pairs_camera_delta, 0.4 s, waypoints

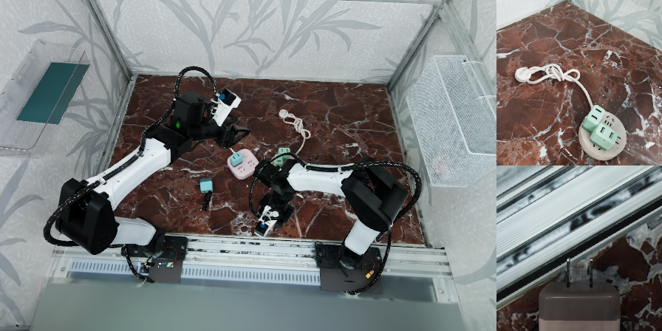R 69 190 917, -23 74 63, -84 -48 27, 40. L -25 -117 831, 78 -17 60, 55 64 -54, 62. Camera 922, 1 -47 -88

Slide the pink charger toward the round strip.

R: position x=-2 y=-29 z=+19 rotation rx=+1.0 ry=-1.3 rz=+1.1 grip=-40 | L: position x=+0 y=+0 z=+0 rotation rx=-0.1 ry=+0.0 rz=+0.1 grip=+1
